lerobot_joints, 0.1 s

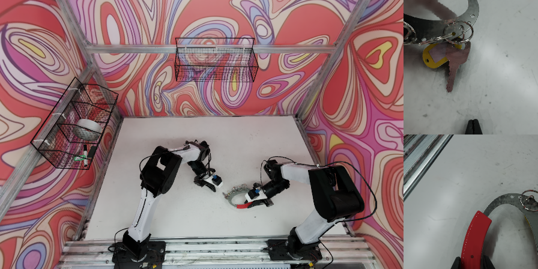R joints 10 97 43 -52 -49 -111, 169 -148 42, -30 72 -63, 92 39 0, 18. L joints -34 130 88 -60 45 107, 251 1 13, -50 -52 -69, -71 70 -1, 0. Camera -118 59 880, 63 0 -77, -1 -100 0
{"right_j1.pos": 10.4, "right_j2.pos": 97.2, "right_j3.pos": 42.9, "right_j4.pos": -52.4, "right_j5.pos": -49.4, "right_j6.pos": -111.3, "right_grip.pos": 19, "left_j1.pos": -33.6, "left_j2.pos": 129.7, "left_j3.pos": 88.3, "left_j4.pos": -59.5, "left_j5.pos": 45.4, "left_j6.pos": 107.2, "left_grip.pos": 0}

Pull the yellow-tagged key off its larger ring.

{"right_j1.pos": 9.6, "right_j2.pos": 95.2, "right_j3.pos": 40.9, "right_j4.pos": -52.2, "right_j5.pos": -49.4, "right_j6.pos": -110.0, "right_grip.pos": 0, "left_j1.pos": -33.5, "left_j2.pos": 130.1, "left_j3.pos": 87.3, "left_j4.pos": -59.2, "left_j5.pos": 44.2, "left_j6.pos": 107.1, "left_grip.pos": 0}
